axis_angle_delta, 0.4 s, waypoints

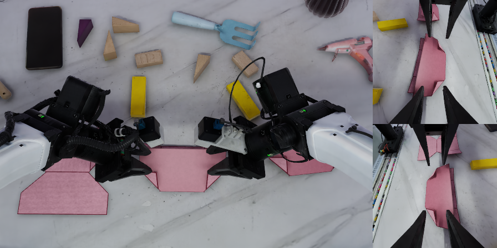R 244 -70 74, -8 71 -70, 99 0 -12, 36. L 245 61 68, -4 -71 -70, -99 -8 13, 36. Camera -3 -1 850, 38 -2 -92, -1 -100 2

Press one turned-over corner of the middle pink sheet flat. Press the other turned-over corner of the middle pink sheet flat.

right position: 0.0 0.0 0.0; rotation: -0.79 -0.61 -0.12 0.1; gripper: 3.6
left position: 0.1 -0.2 0.4; rotation: -0.72 -0.68 -0.12 1.7; gripper: 3.6
